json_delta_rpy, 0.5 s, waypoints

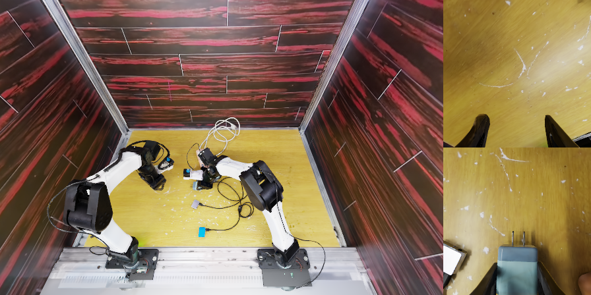R 322 60 36, -1 54 -84, 100 1 -1, 41. L 291 247 99, 1 -1 -100, -63 -78 0, 61. Camera -128 -64 891, 63 1 -78, 0 -100 -1

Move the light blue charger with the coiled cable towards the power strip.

{"right": {"position": {"x": -1.8, "y": 6.0, "z": -10.6}, "rotation": {"roll": 1.5, "pitch": -0.1, "yaw": 1.4}, "grip": 0.36}, "left": {"position": {"x": -0.4, "y": -0.3, "z": -0.1}, "rotation": {"roll": -0.1, "pitch": -0.2, "yaw": 0.8}, "grip": 0.66}}
